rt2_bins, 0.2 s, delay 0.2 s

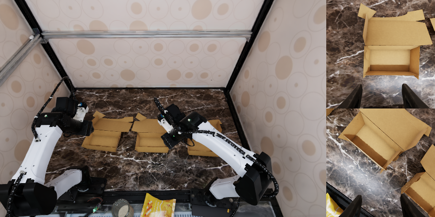R 199 -89 187, 23 25 -94, 72 -70 -1, 60. L 210 327 184, 40 -1 -92, 1 -100 1, 59. Camera -177 -82 887, 62 5 -78, 10 -100 1

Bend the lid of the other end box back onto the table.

1 128 128 128 128 128 128 91 128 128 128 128 128 128 93
